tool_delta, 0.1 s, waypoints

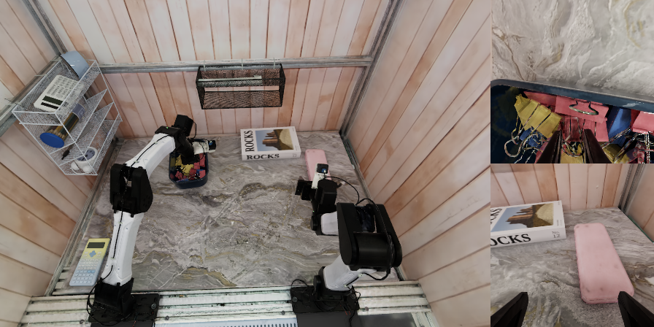R 248 760 540, 6 35 93, 100 4 -8, 89. L -229 792 688, 17 91 37, 22 33 -92, 20. Camera 857, -1 77 64, 100 2 0

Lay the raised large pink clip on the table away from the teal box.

R500500500 L495487438500501500488
